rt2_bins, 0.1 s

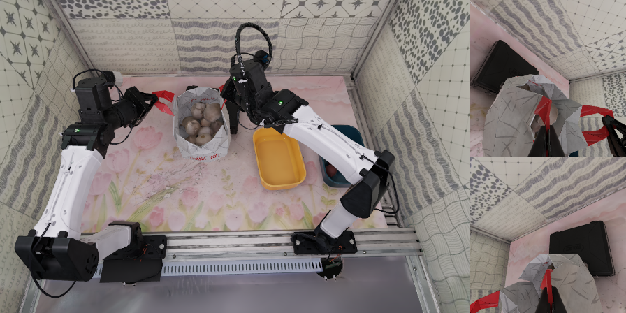R 372 -13 338, 83 30 -48, -5 -80 -59, 4. L 340 210 323, 77 -50 -40, 5 -58 81, 4. Camera -188 4 925, 49 -3 -87, -3 -100 1

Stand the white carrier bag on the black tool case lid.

0 143 125 128 128 129 127 255 142 125 128 129 128 128 254
